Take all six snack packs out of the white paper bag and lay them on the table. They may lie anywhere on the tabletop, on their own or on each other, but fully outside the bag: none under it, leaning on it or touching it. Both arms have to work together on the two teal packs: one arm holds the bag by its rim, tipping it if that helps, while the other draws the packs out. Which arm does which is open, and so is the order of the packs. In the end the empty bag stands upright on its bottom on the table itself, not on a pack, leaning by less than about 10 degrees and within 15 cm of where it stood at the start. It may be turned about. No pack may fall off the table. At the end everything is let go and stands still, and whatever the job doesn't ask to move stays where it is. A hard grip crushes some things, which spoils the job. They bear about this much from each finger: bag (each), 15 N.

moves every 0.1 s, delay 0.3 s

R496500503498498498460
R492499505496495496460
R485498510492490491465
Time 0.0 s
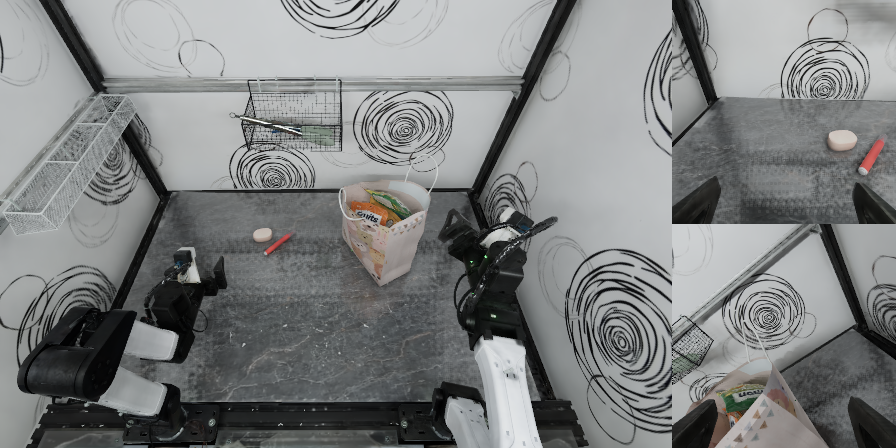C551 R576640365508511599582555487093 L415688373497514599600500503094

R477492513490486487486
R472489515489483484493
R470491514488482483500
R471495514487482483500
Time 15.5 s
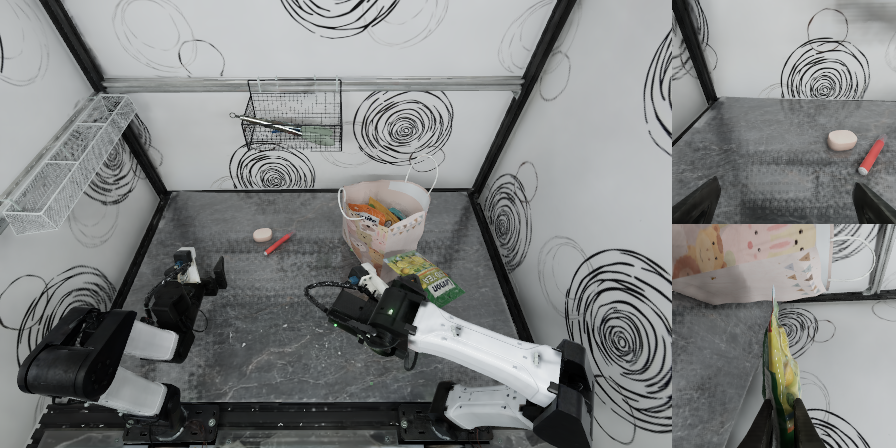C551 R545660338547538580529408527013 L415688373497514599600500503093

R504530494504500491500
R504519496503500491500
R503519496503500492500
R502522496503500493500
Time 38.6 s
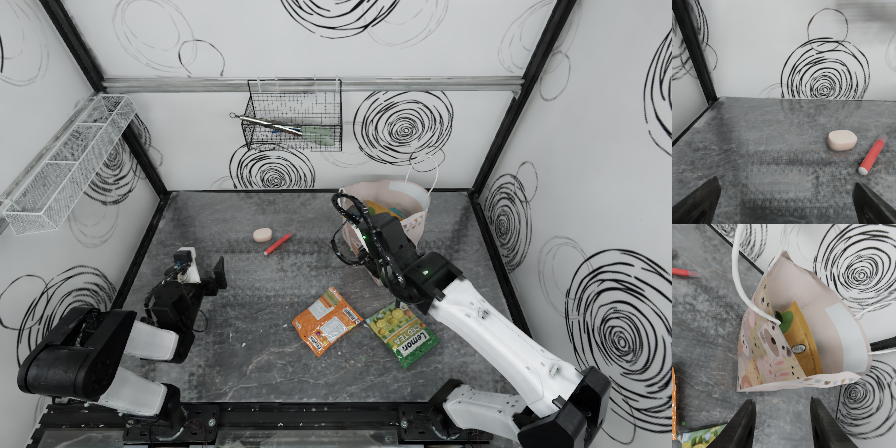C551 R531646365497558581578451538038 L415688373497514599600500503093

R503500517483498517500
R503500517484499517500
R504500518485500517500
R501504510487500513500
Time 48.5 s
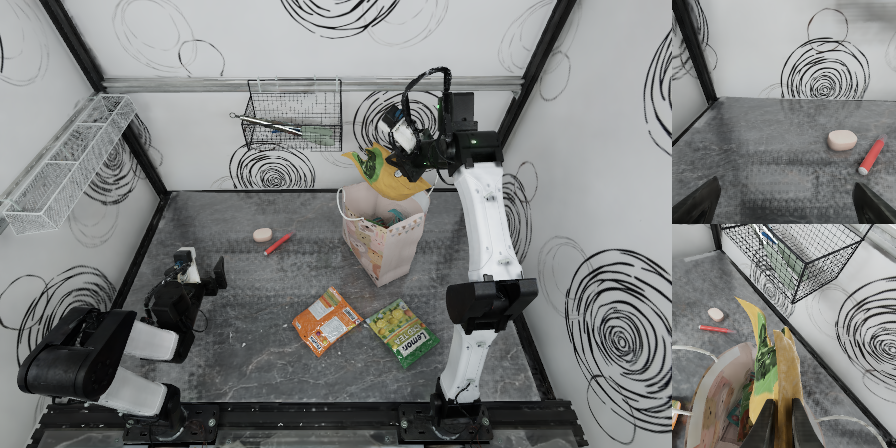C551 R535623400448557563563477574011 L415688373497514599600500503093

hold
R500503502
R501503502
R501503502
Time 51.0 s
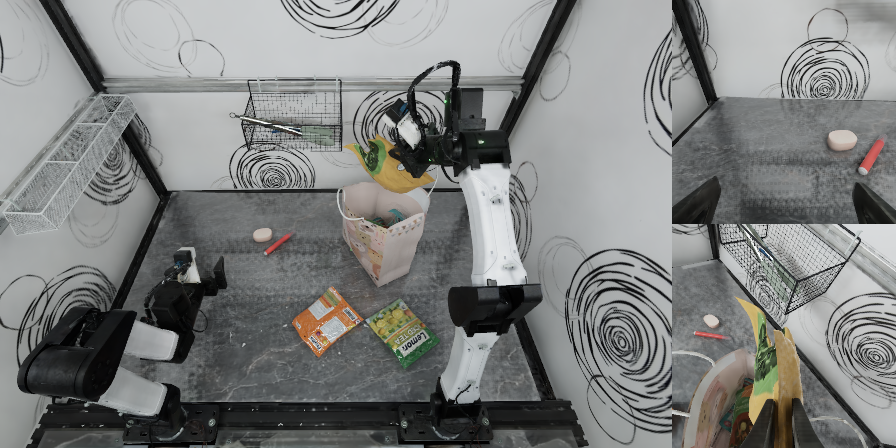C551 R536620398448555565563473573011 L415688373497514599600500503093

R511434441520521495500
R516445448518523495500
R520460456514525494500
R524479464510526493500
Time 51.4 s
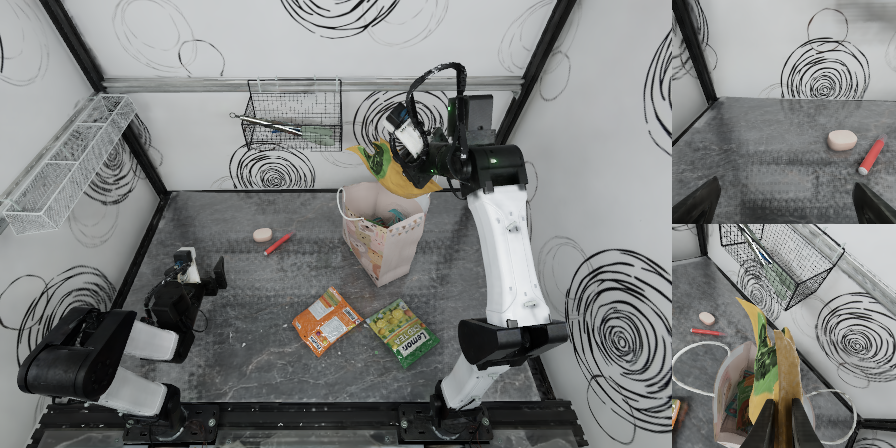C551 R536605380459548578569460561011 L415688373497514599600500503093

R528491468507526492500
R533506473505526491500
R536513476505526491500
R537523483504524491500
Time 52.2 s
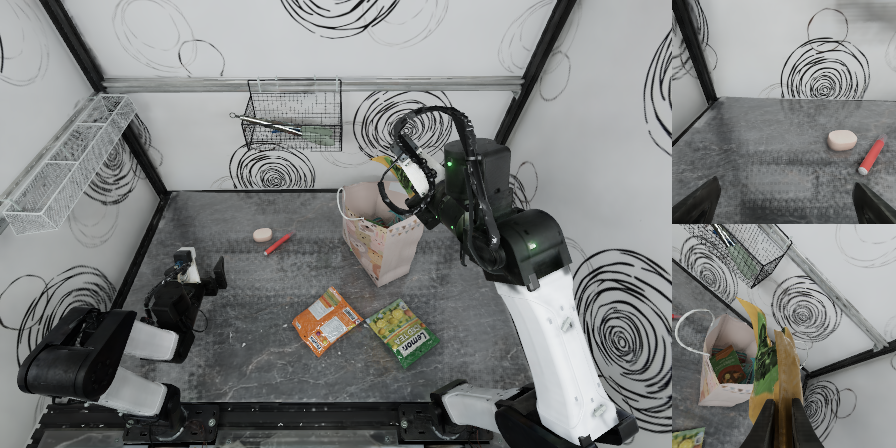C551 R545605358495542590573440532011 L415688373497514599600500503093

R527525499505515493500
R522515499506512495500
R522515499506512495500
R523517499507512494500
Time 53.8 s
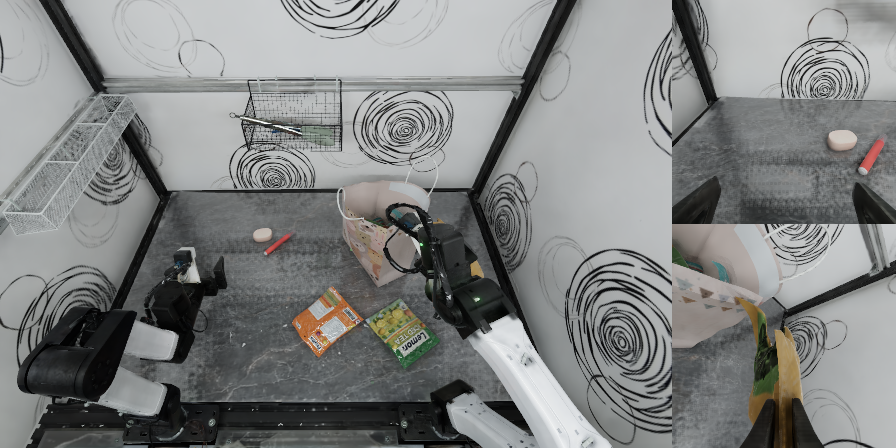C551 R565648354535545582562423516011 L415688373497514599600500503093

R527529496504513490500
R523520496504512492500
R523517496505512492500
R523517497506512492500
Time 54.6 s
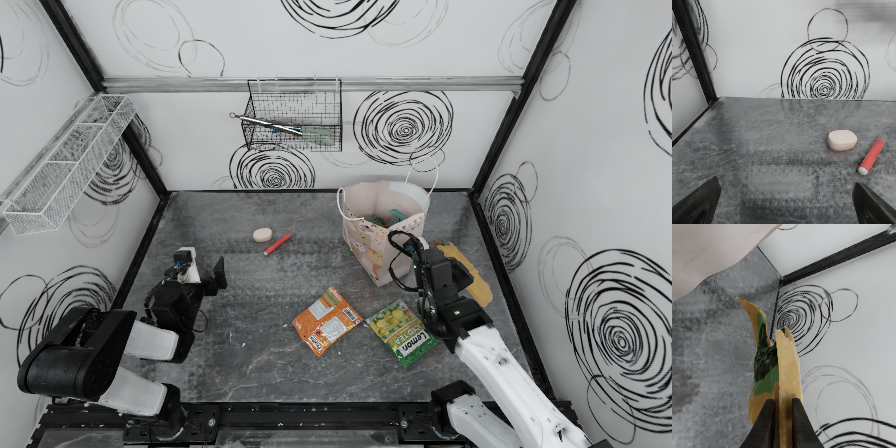C551 R574669353552543574553416511011 L415688373497514599600500503093

R526528495504514490500
R521521495504511491500
R520518496505511491500
R521517496507511491500
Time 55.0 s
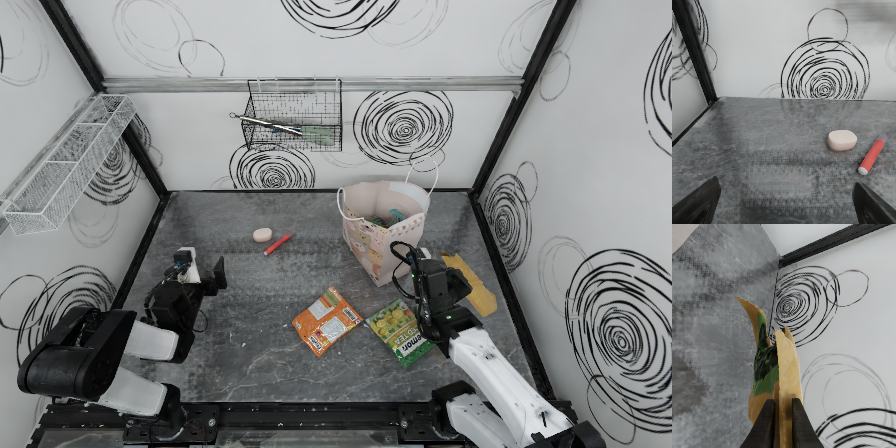C551 R579680353560541569548413510011 L415688373497514599600500503093

R523526495505513490500
R519517494505511492500
R514511496508509494500
R510505497511507496500
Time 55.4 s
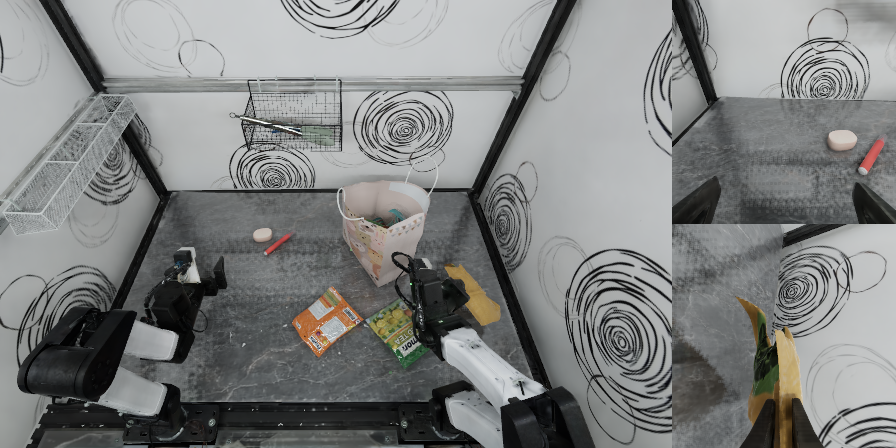C551 R584691352567539563542410511011 L415688373497514599600500503093

R510511496508507496500
R510511494506506496500
R509506495507506496500
R509499494508506497500
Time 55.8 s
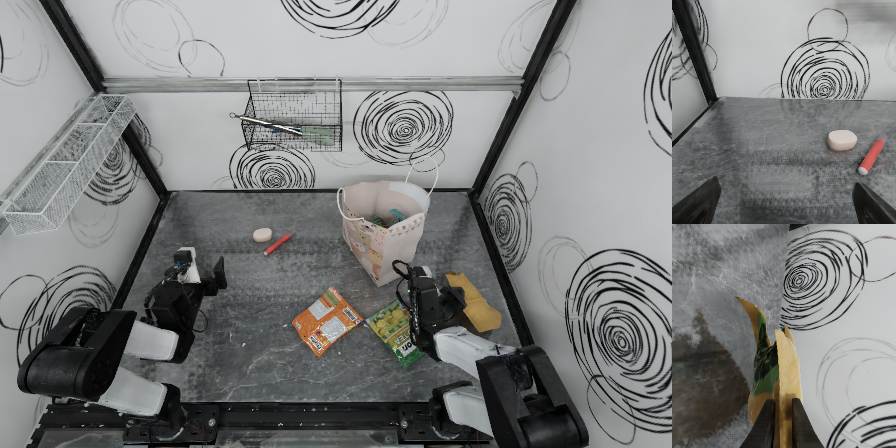C551 R585699352570537562540409510011 L415688373497514599600500503093

R508500493507506497500
R507503492505505498500
R507506492503505498500
R506507490502504498500
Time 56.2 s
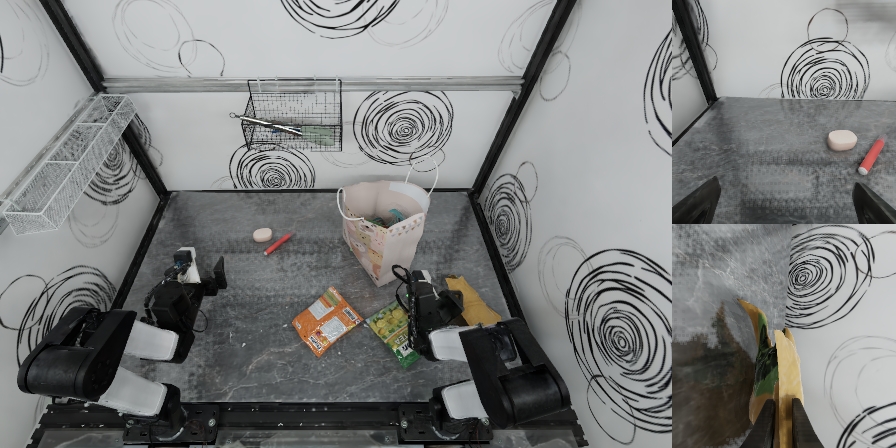C551 R586701353571534562539408506011 L415688373497514599600500503093

R506509489502504498500
R507508488501504498500
R506507488500504498528
R506503488500504498528
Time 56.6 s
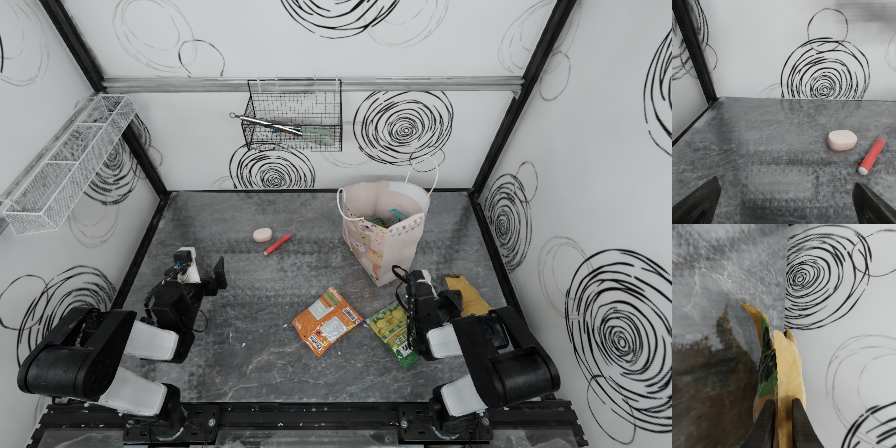C551 R586703354572532562539408503011 L415688373497514599600500503093

R506501489501504498516
R506500490501504498500
R506500490501504498500
R506499491501504498500
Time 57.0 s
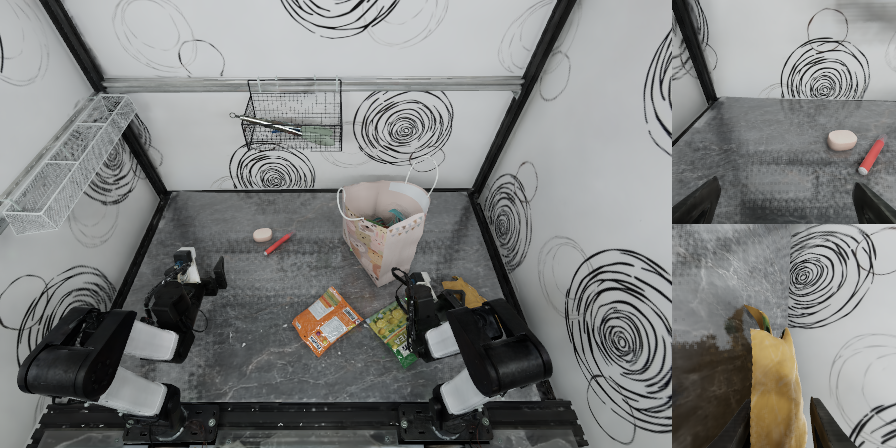C551 R586705353572533562538408504038 L415688373497514599600500503093

R504498494502503499500
R503498497
R502498499
hold
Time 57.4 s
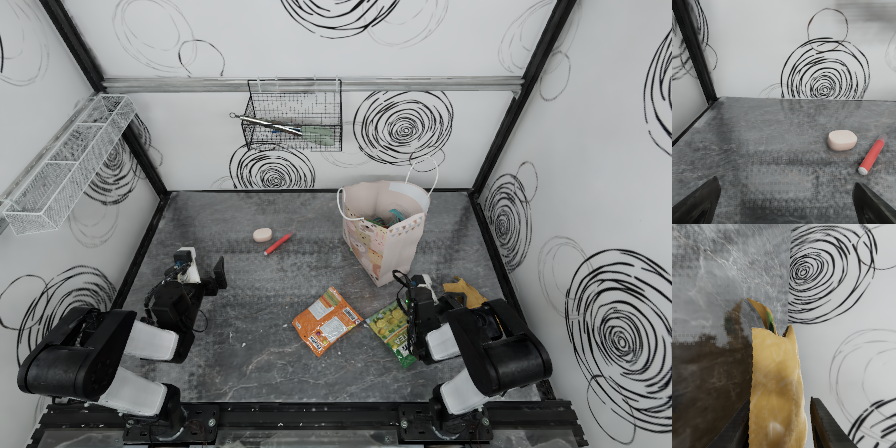C551 R587705351573532560537407503038 L415688373497514599600500503093

hold
hold
hold
R491497500
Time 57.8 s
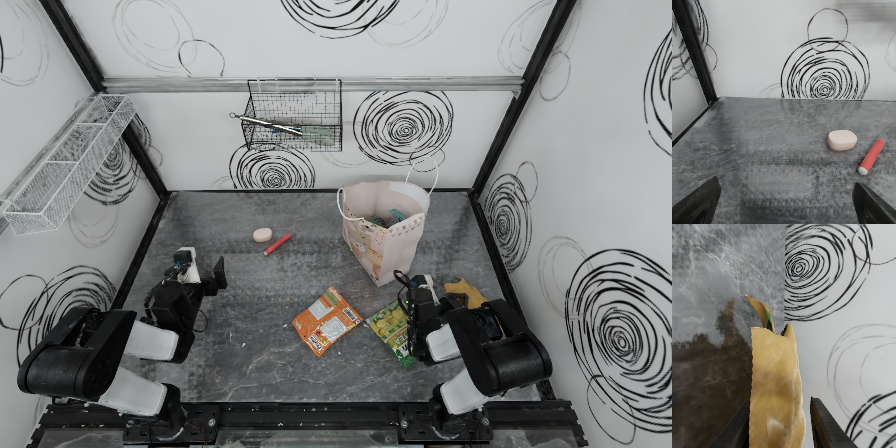C551 R588705351574531560537407501038 L415688373497514599600500503093

R483494500
R471482500
R465472501
R473457498499503500500
R486450492496505500500
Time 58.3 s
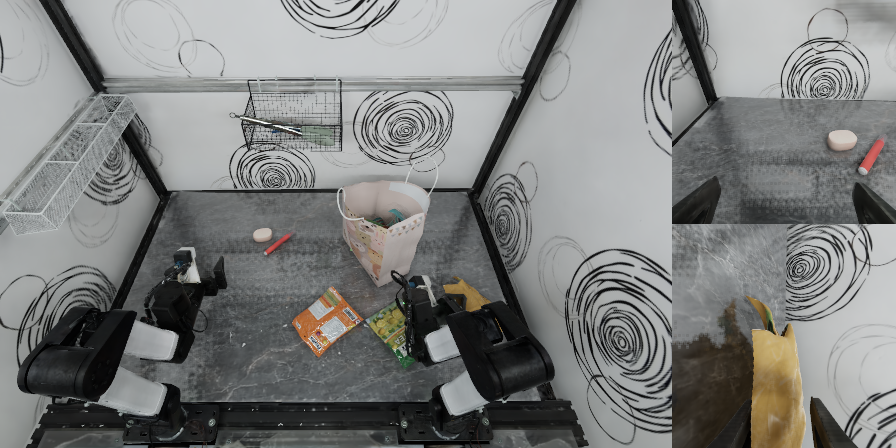C551 R583703351573531561538407502038 L415688373497514599600500503093

R497458489493508504500
R500468490492509508500
R499481492492510513500
R498489493492510518500
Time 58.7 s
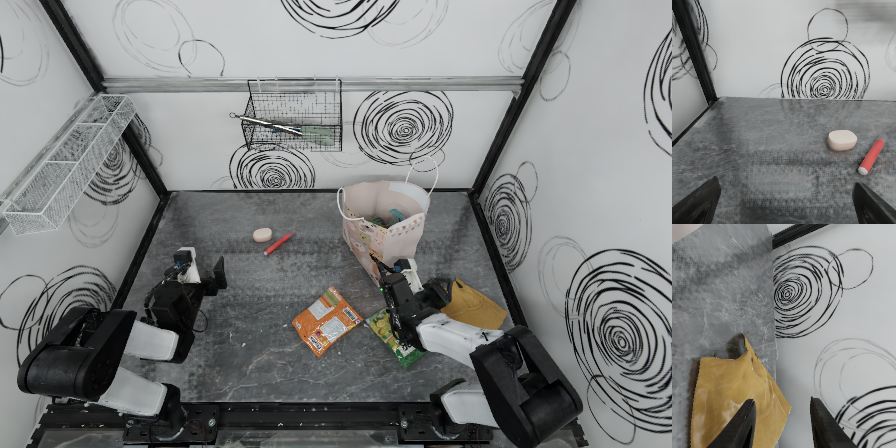C551 R574686355572531562544410493038 L415688373497514599600500503093

R496492495493511521500
R495493496494511524500
R494492497495511525500
R493492497496511526500
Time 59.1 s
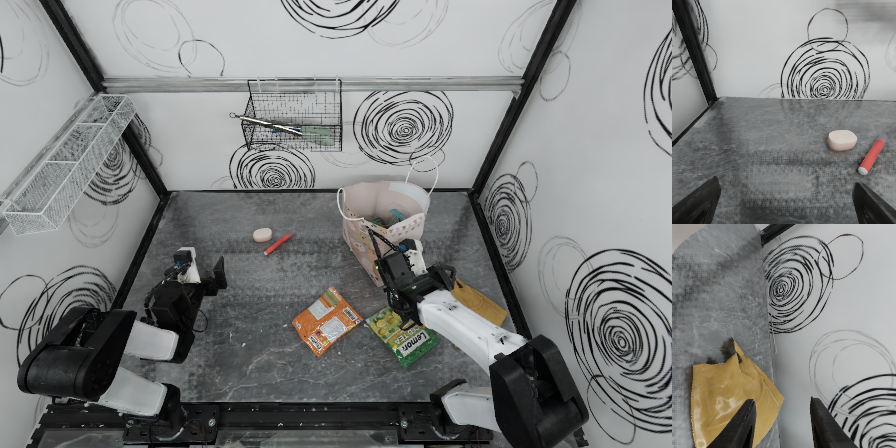C551 R573677356572542555556418488038 L415688373497514599600500503093

R492491497496511526500
R490490498496510526500
R490490498496510526500
R489490497496510527500
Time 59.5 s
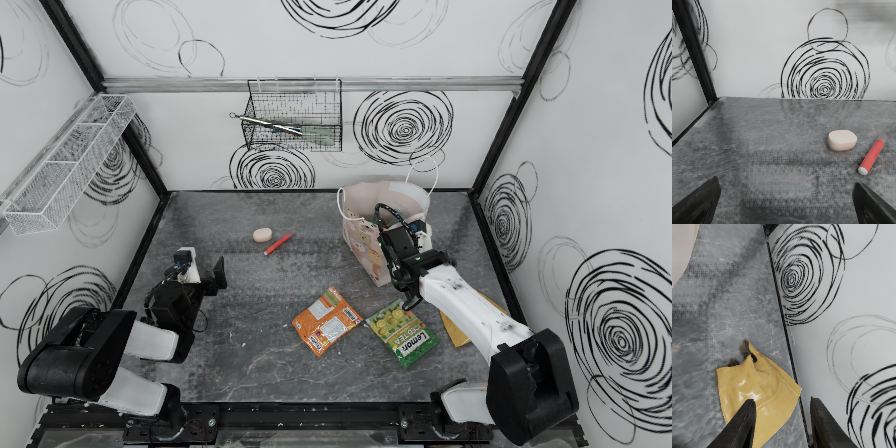C551 R571672359566557548572435478038 L415688373497514599600500503093

R488490497496510527500
R487489497496510527500
R486489498496510527500
R486488497497510527500
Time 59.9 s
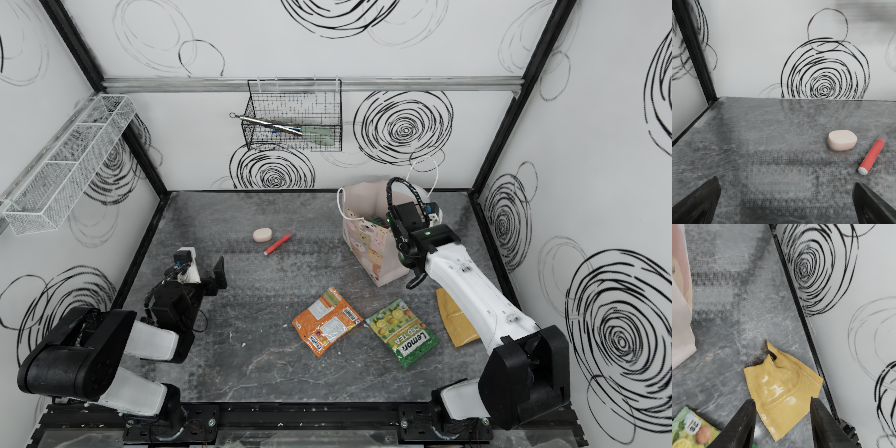C551 R569666362556571543583456466038 L415688373497514599600500503093

R485488497497509528500
R485488497497509528500
R484487498497509528500
R483488498497509528500
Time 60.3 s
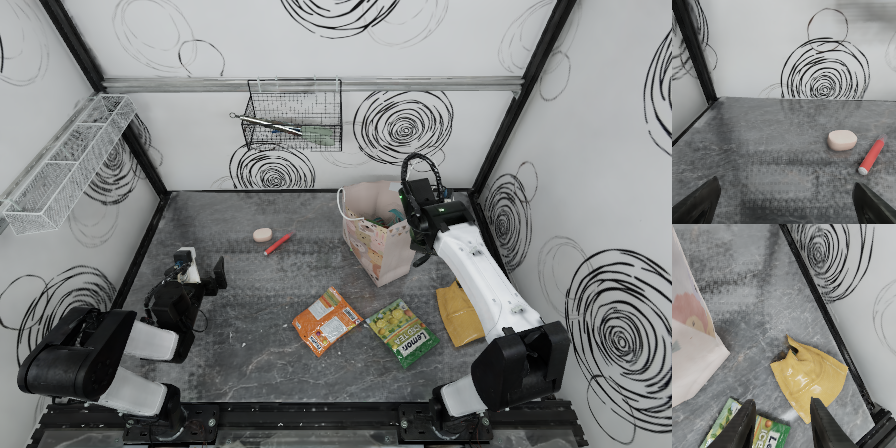C551 R567660365541582540587478455038 L415688373497514599600500503093

R482488499497509528500
R481489499497509528500
R481489500498509529500
R480489501498508529500
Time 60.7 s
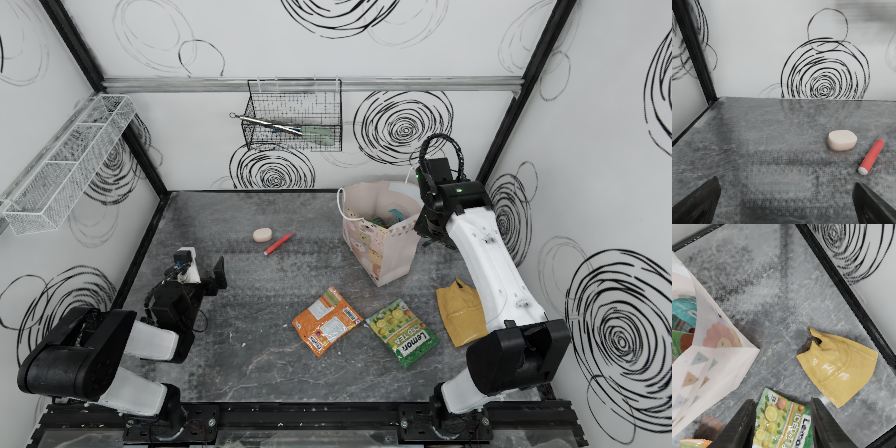C551 R565654368525588540583502444038 L415688373497514599600500503093

R480489502498508529500
R479489504499508529500
R478489504499508529500
R478489504499508530500
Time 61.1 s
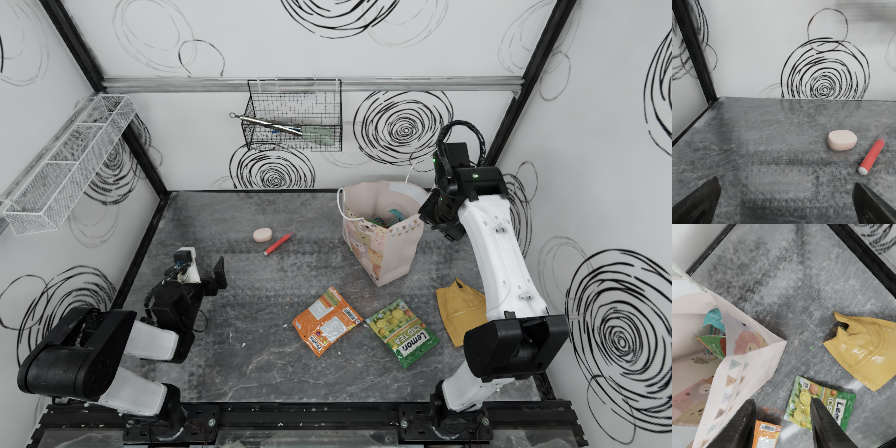C551 R563650372507591541573523435038 L415688373497514599600500503093

R478487506500509530500
R479486507500509530500
R479485508501509529500
R479484511502508529500
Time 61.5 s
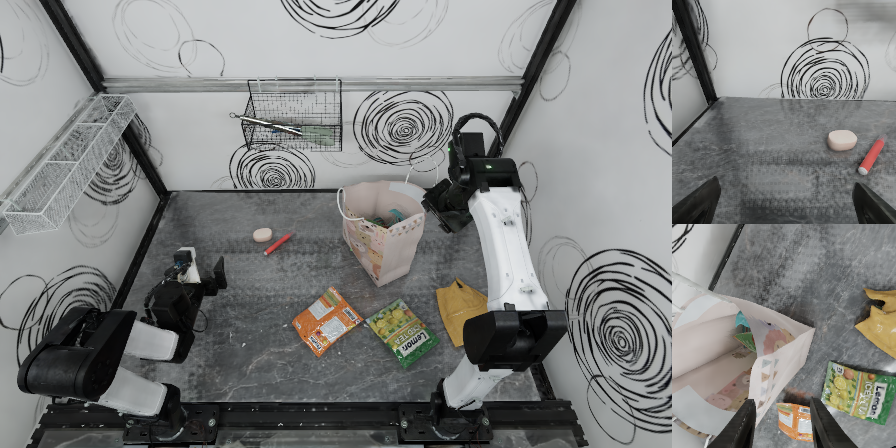C551 R561647375489589544556541429038 L415688373497514599600500503093

R481486507502505522500
R484489504502501515500
R487492501501498510500
R490494500501497507500
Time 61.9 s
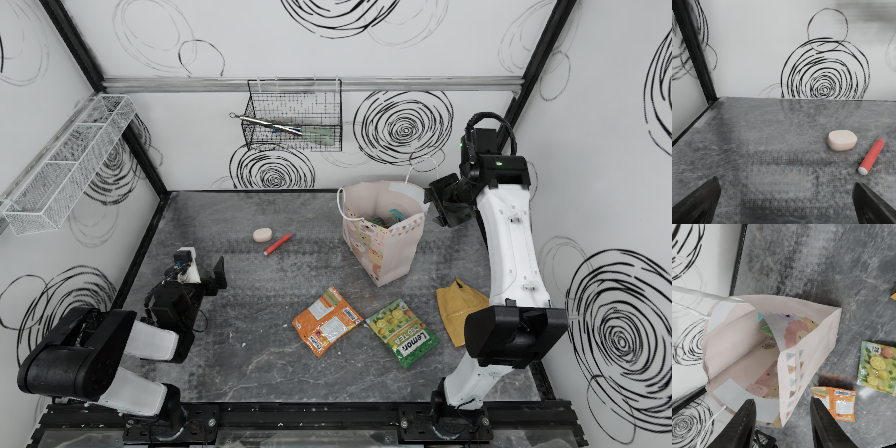C551 R558644378475585547536553423038 L415688373497514599600500503093

R491495499500497505500
R492496499500497504500
R493496499500497503500
R496498498
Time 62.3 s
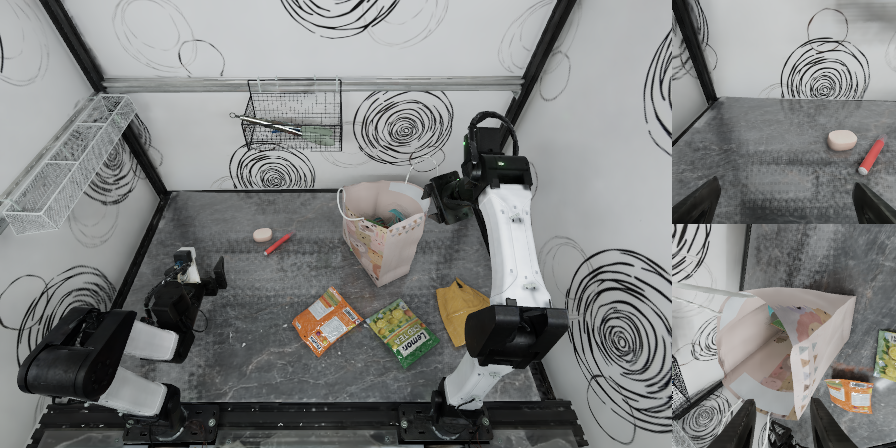C551 R556643379470582548532556424038 L415688373497514599600500503093

R497499497
R498501497
R500501498
R501501499
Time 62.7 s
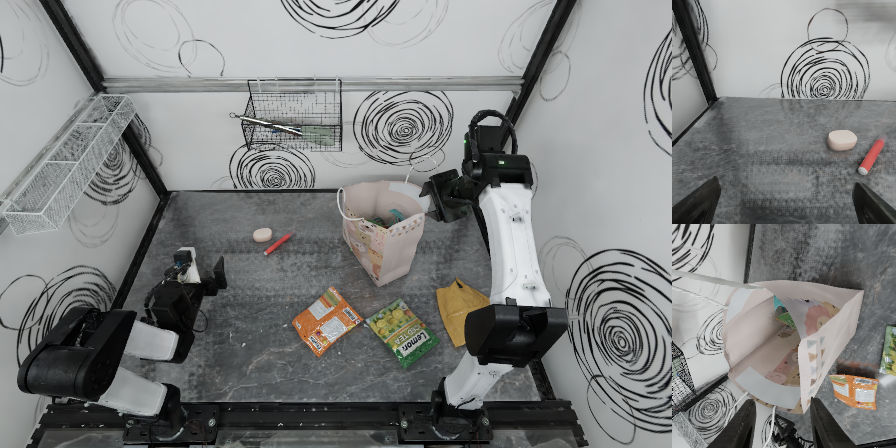C551 R555642379467581548531558425038 L415688373497514599600500503093

hold
hold
hold
R498507504498500498512
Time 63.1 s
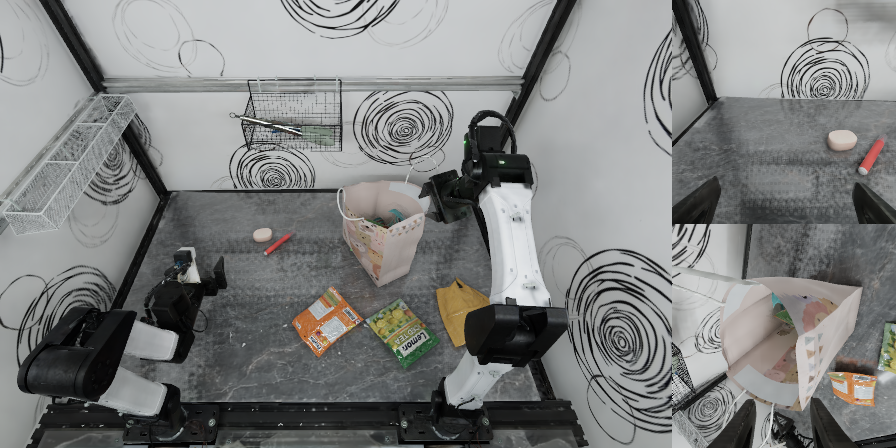C551 R555642379467582547532557424038 L415688373497514599600500503093

R496515508495501496512
R496527512490501492507
R494536514486502490500
R497540511483503488500
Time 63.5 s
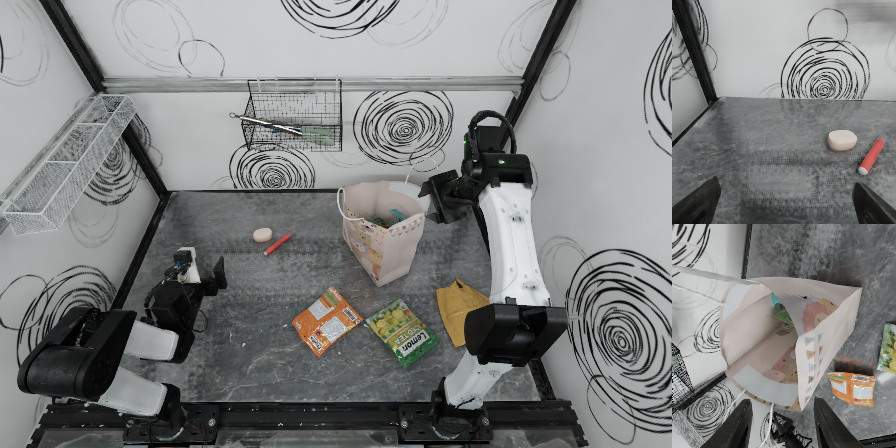C551 R554643379467582546533556424049 L415688373497514599600500503093

R501541506482504487500
R504539500484504487500
R506538495486504488500
R507537493487504489500
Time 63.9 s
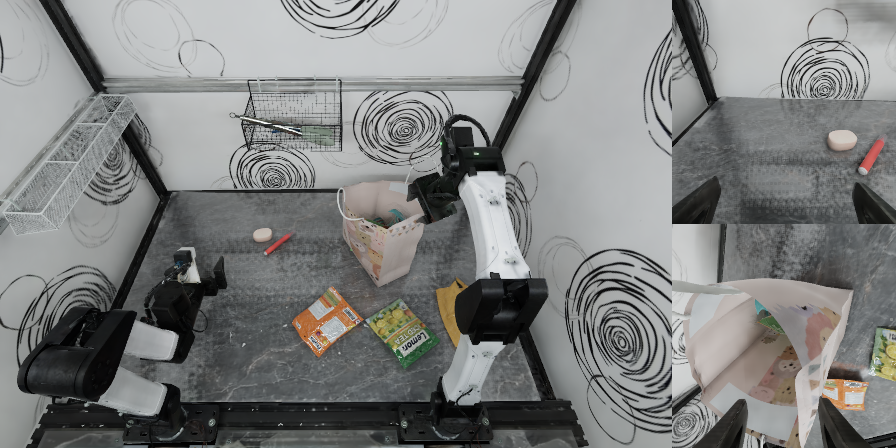C551 R551655385473591533539541418050 L415688373497514599600500503093

R507541493487503489500
R508533494490503492470
R508522493495503495470
R507510496499503497483
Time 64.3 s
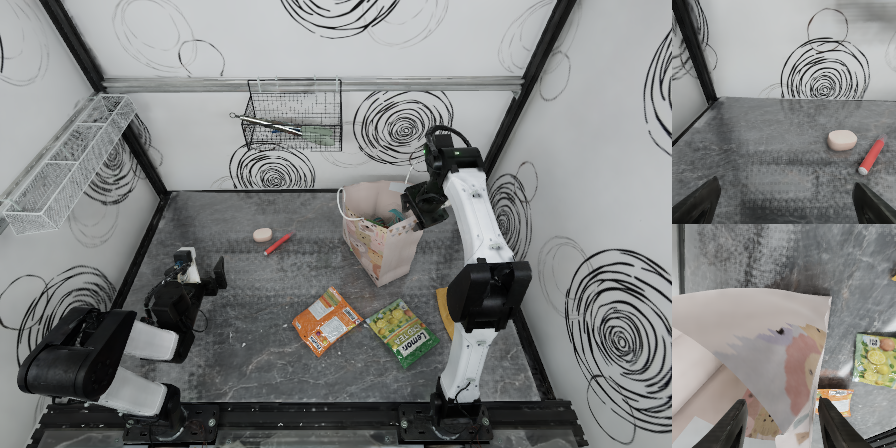C551 R551665384482596522542527413050 L415688373497514599600500503093

R504506500501502498500
R504505500502502499500
R505504498503502500500
R508502494506502502500
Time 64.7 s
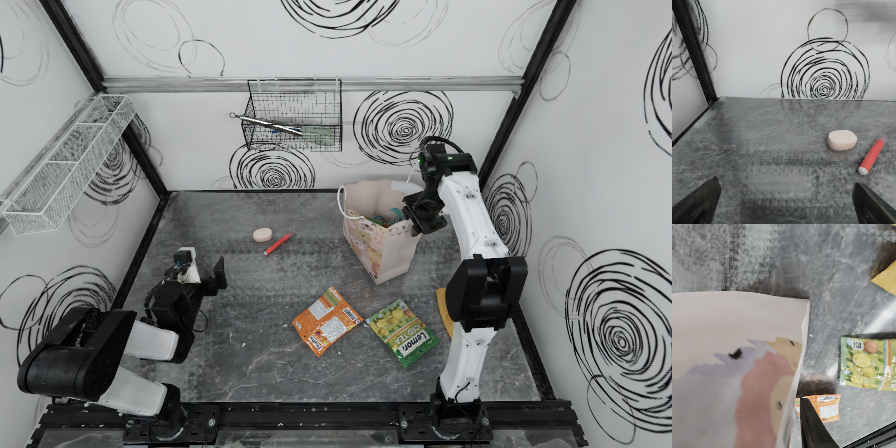C551 R552669382485598516542521412023 L415688373497514599600500503093

R509500492508502504500
R511498490509501505489
R511496490510501506489
R509494494512500506487
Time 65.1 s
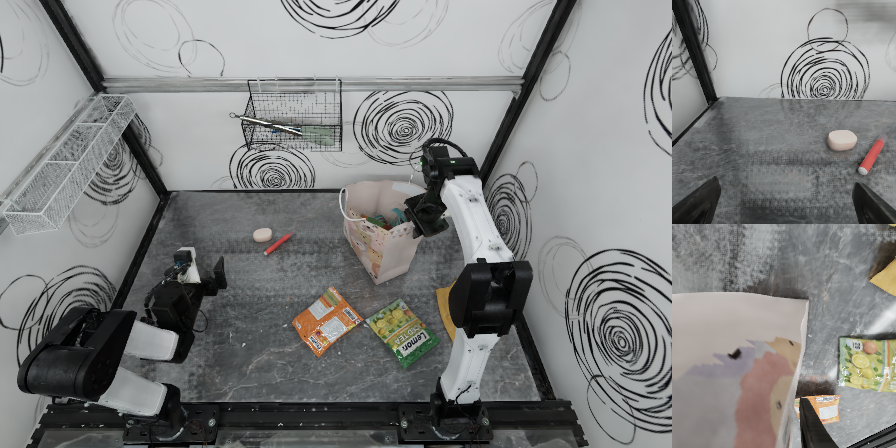C551 R554669379484597520541525412022 L415688373497514599600500503093

R504490501516499508491
R502484507519499508495 L509494498499500496494
R501475508523499508500 L518487496499501492494
R502467508524501506500 L528479494498501487500
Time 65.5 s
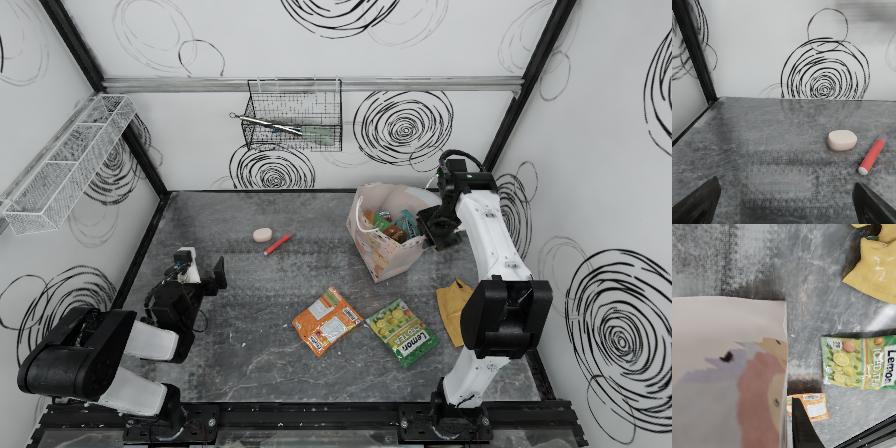C551 R559672370483597519538525411005 L415688373497514599600500503093

R502462512525502504500 L531475494497500484500
R501459517526502502500 L530479494495498483500
R502458520527504500500 L528485493492497483500
R503458521527506499500 L527489492490497483500
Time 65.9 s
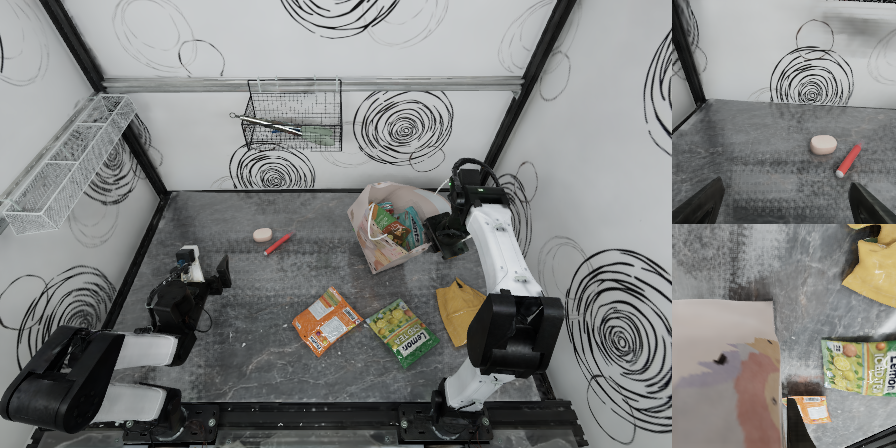C551 R562670368480594529535534413004 L424680371503511599600491498088

R505456522527508498500 L527488492490496483500
R508453523528510497500 L527484492491496483500
R510451525529511496500 L527483492492496483500
R510450525530510495500 L526482492492496483500
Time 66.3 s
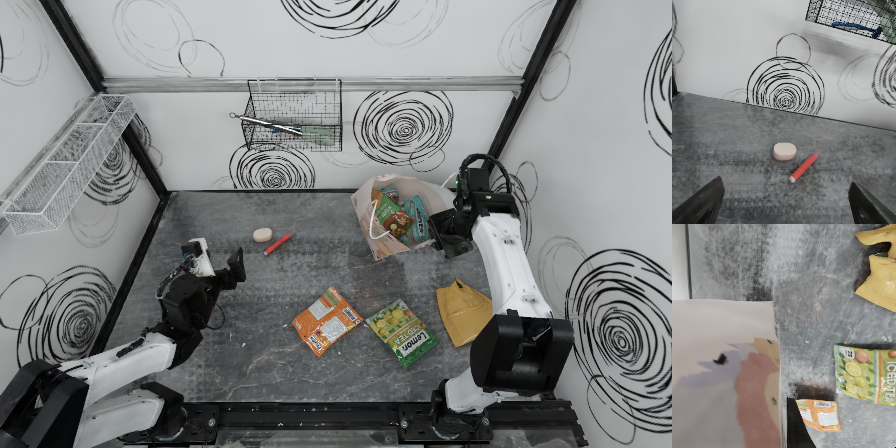C551 R563664370483590541533545417004 L436672369509514599596474495088

R509449525530510495500 L526480492493496483500
R509447525531510495500 L527478492494496482500
R509445526532510495500 L527477492494496482500
R508443526532510493500 L527478492494496483500
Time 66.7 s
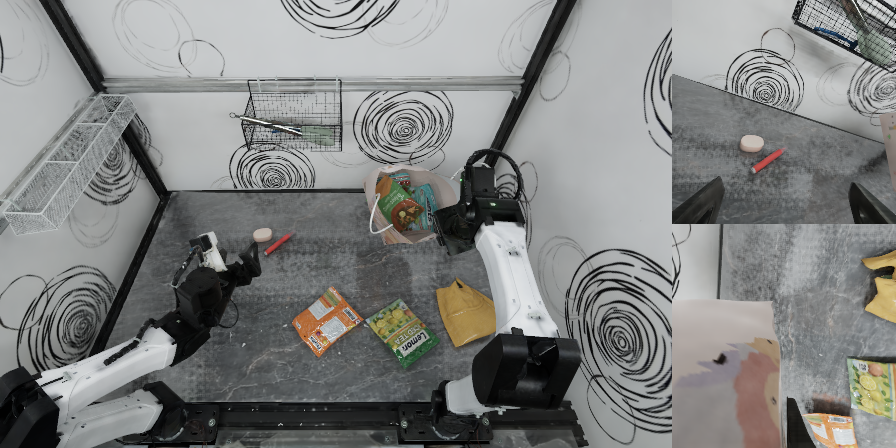C551 R566659372492584553530553420004 L448665366513518598590457496088

R507441527532509492500 L528479493494496483500
R507440527533509491500 L528481493494496484500
R507440527532508490500 L528480492494497484500
R506439526532508489500 L528479492494497484500
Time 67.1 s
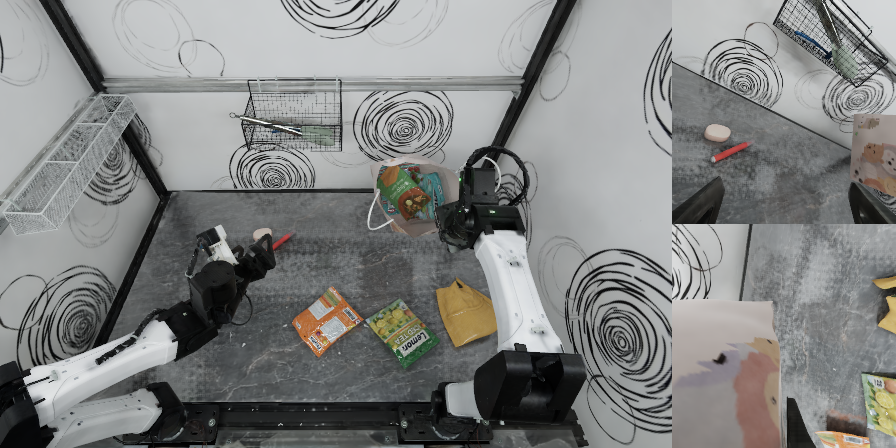C551 R567654374500578563530560426004 L459655363517518597580441497088

R506437526532507488500 L529478493495497484500
R504437525532506486500 L530478493495497484500
R504436524532505485500 L530479493494497484500
R503435523532505484500 L529478492494497484500
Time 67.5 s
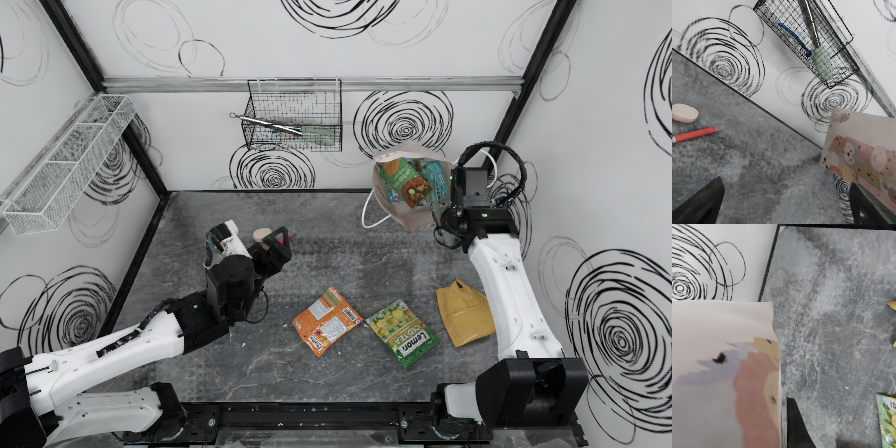C551 R567650378510571570535564431004 L471647361521518596569427498088

R504433523532505485500 L529477492495497483500
R505431522532506485500 L530478492495497484500
R505431521532506485500 L530479493495498484500
R504433521532506485500 L531479493495498485500
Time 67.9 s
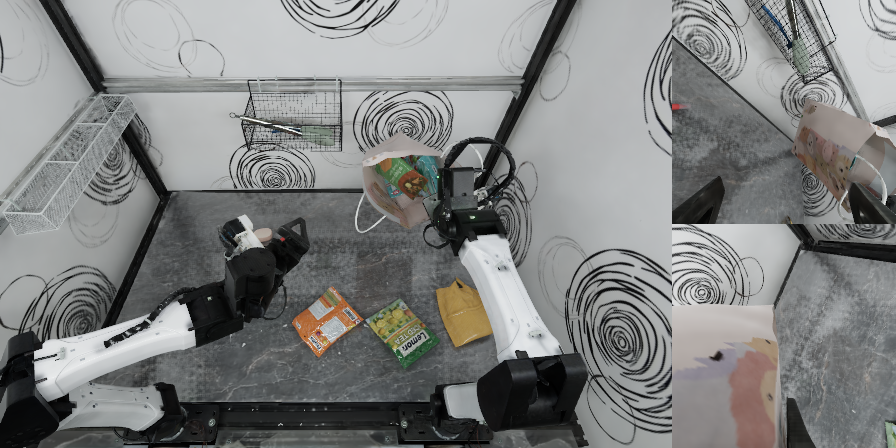C551 R565647382518562576547562437004 L482638358526518595554416501088

R504434520532506486500 L530478493495498484500
R503435519531506487500 L531477492495498484500
R503435519532506487500 L532478492495498485500
R503434519532506488500 L532479492496498485500
